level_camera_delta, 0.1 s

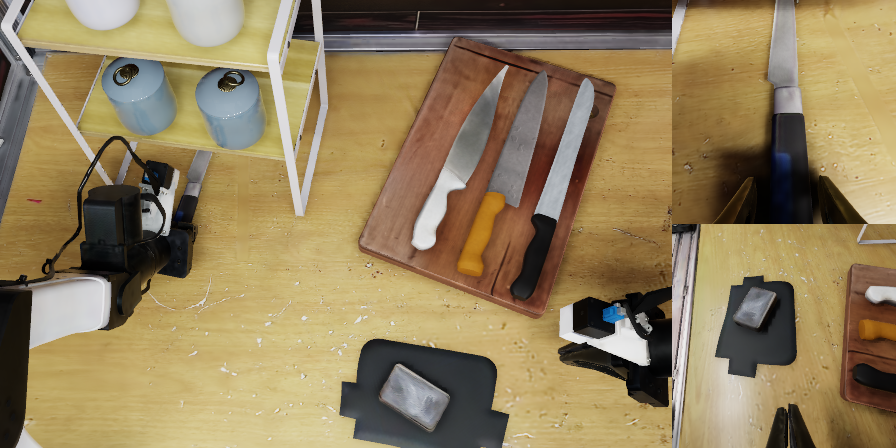R 232 729 195, -71 69 12, 18 2 98, 0. L -259 840 414, 15 71 69, 98 0 -21, 41. Camera 855, -3 90 44, 100 4 0

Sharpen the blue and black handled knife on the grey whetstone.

R500500500 L501502502500499500499
